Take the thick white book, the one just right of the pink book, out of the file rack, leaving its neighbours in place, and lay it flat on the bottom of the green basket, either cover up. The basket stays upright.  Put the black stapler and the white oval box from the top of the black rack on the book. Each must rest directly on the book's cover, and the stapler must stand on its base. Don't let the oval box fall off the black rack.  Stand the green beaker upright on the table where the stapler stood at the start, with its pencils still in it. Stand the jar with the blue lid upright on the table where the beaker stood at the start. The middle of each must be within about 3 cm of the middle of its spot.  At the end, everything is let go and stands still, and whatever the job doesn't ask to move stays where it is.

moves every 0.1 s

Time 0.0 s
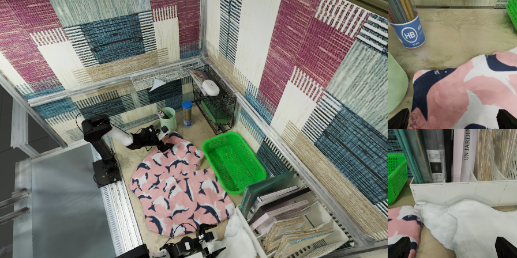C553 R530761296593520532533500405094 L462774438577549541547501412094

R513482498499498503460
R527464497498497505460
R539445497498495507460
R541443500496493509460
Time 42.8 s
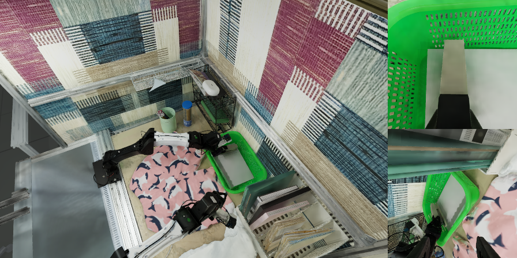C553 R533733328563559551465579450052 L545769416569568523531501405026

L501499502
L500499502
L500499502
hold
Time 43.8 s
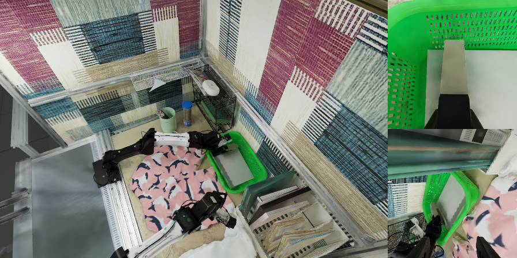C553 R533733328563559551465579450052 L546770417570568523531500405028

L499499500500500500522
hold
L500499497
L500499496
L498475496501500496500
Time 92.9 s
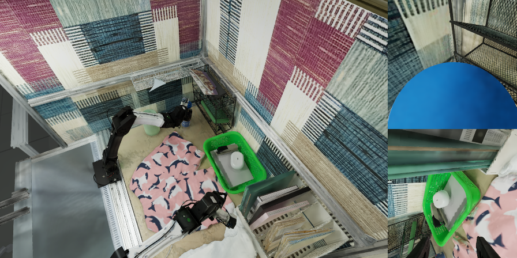C553 R533733328563559551465580451053 L488751484531537588594505465061

L449460488504483495490
L459465491505485494490
L459470491505484494490
L457471490505483494490
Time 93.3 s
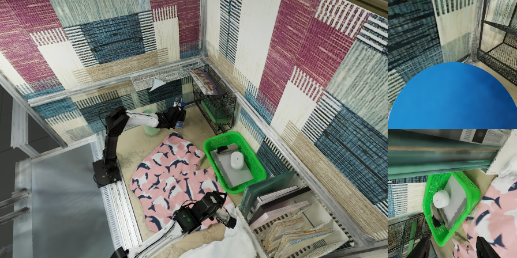C553 R533733328563559551465580451053 L475749480519538591597506477061

L463471491505485494490
L460471491506484494490
L460471491506484493490
L463474491506486494490
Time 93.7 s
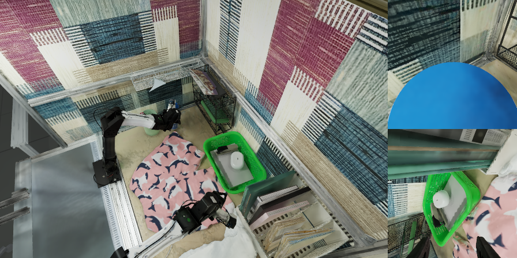C553 R533733328563559551465580451053 L466749477509538592599506488061

L469481494506488495490
L476486496506490495490
L480490497506491495490
L486484499506493494490
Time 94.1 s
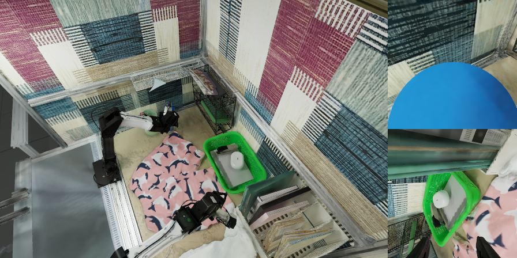C553 R533733328563559551465580451053 L460752476504538593600506494061

L490482500507494494490
L491485500506495495490
L491488500505495496490
L491491500504496497490
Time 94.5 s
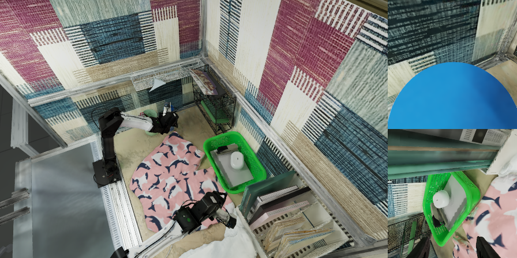C553 R533733328563559551465580451053 L460752476503536593600504495061

L491494500504496497490
L492496500504496498490
L492497499503497499490
L493497499502498500490
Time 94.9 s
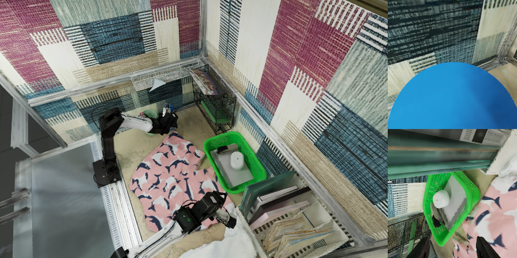C553 R533733328563559551465580451053 L459752476503533594600501497061

L493497499
L494497498
L494497498
L494497498
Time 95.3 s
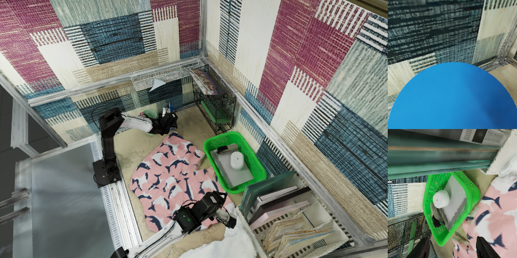C553 R533733328563559551465580451053 L459752476503533594600500497061

L494497498
L494497498
L495497499
L495497499
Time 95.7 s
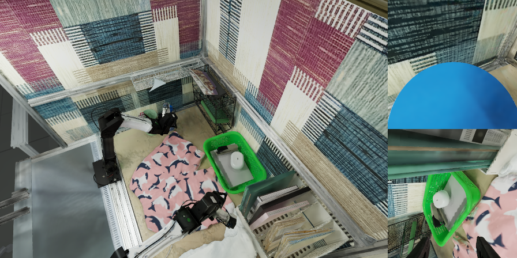C553 R533733328563559551465580451053 L459752476503533594600500497061

L496497500
L496497500
L497497500
L498497500
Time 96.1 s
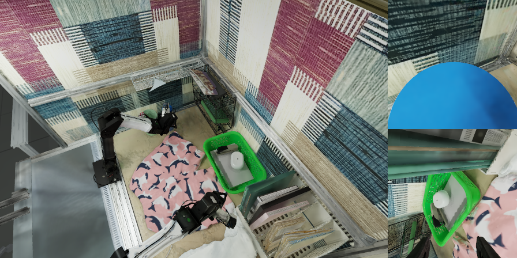C553 R533733328563559551465580451053 L458752476501533594600502498061

L499497500
L500498500
L501498501
L501498501
L501498501
L501498500
L501498500
L501498501
L501498501
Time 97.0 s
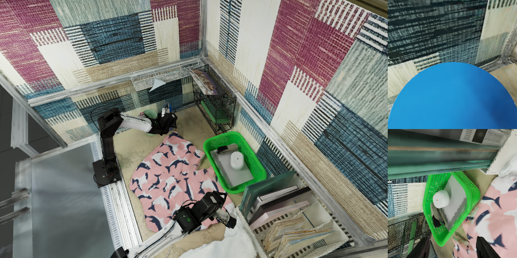C553 R533733328563559551465580451053 L457752476501533594600503498061

L501498500500499499519
L502498500500500499519
L501498501500500498515
L503500501
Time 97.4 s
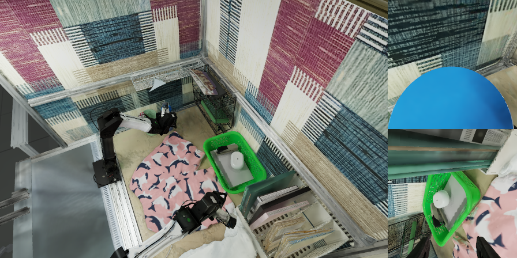C553 R533733328563559551465580451053 L457751476500532595600503499079

L504502500
L504503499
L504499485
L503496471
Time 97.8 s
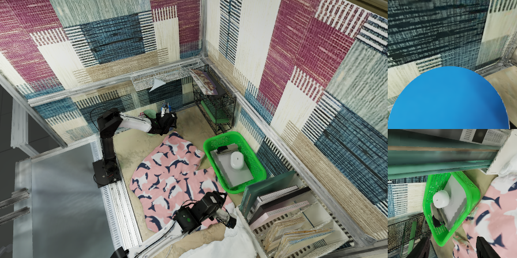C553 R533733328563559551465580451053 L457751474501532595600502499079

L502496473
L500493469500501501500
L498494471500501502500
L497495474499501503500
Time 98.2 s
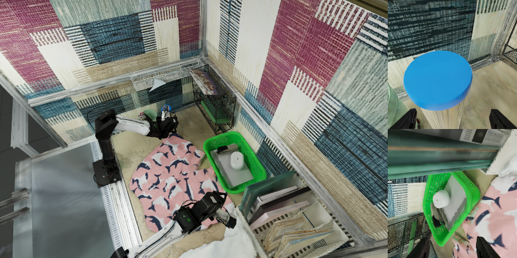C553 R533733328563559551465580451053 L460747464505532595600499494079

L499494476499504503500
L499494482500504503500
L501494485500505503500
L500498487500505504500
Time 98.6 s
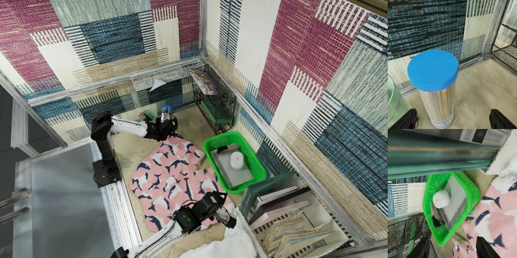C553 R533733328563559551465580451053 L461743459510531594599497490079

L500502488499505505500
L499504490499505506500
L500505491499505506500
L500506490499505506500
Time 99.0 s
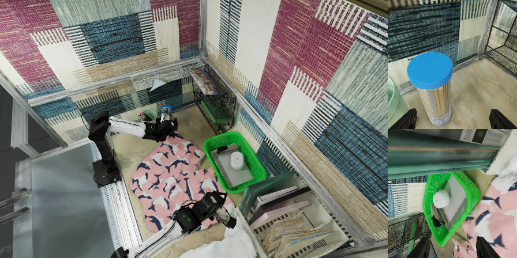C553 R533733328563559551465580451053 L462741456514531594599498486079

L501507490498505505500
L501508491498505505500
L500509494498504505500
L499510496498503505500
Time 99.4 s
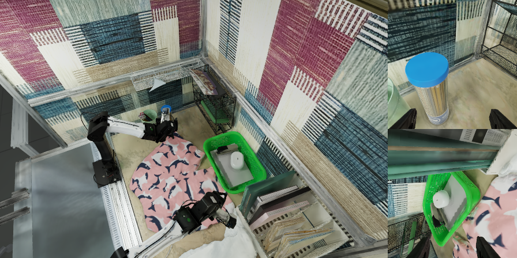C553 R533733328563559551465580451053 L463740454516530594599498483079

L498511497498502505500
L498511497498502505500
L498511497498502505500
L498510497498502504500
L499507498499502503500
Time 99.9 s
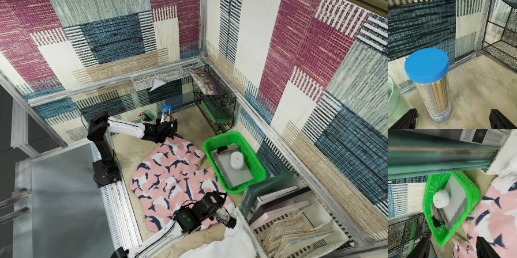C553 R533733328563559551465580451053 L463742454517532593598501482079

L500504499
hold
L501498500
L501498500
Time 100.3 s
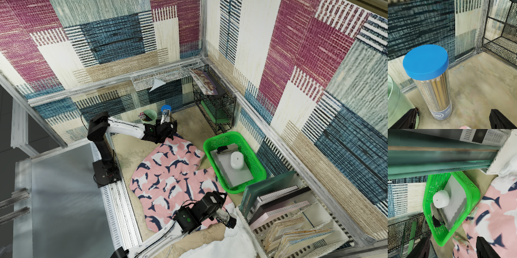C553 R533733328563559551465580451053 L463743453517533593598503481079

L501498500
L500498500
L500498500
hold
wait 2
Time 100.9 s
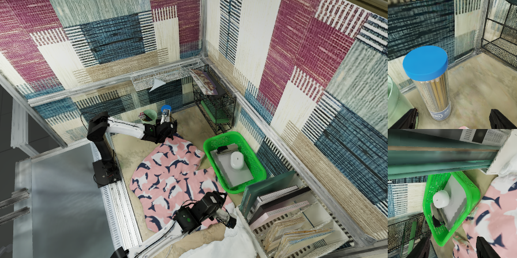C553 R533733328563559551465580451053 L463742453518533593598502481079

hold
hold
hold
hold
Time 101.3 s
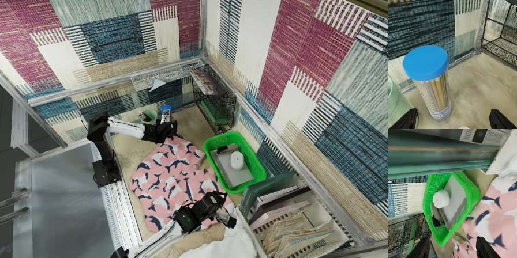C553 R533733328563559551465580451053 L463742453518533593598502481079

hold
hold
hold
hold
